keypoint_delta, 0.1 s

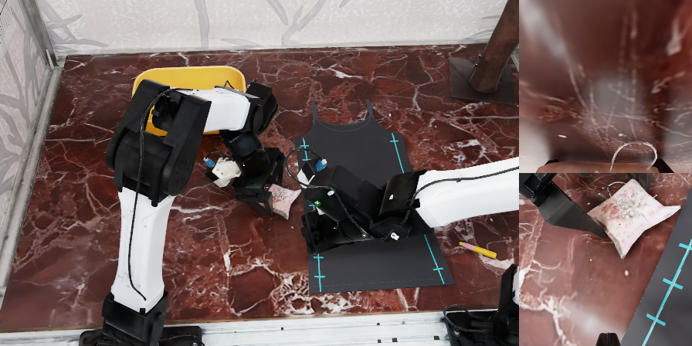R 87 815 496, -44 81 38, 86 25 45, 1. L 26 869 607, 36 92 -13, 35 0 94, 60. Camera 883, 0 79 61, 100 0 0

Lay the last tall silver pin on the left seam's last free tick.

R502493491539527480534524470 L500500500494500483506500517
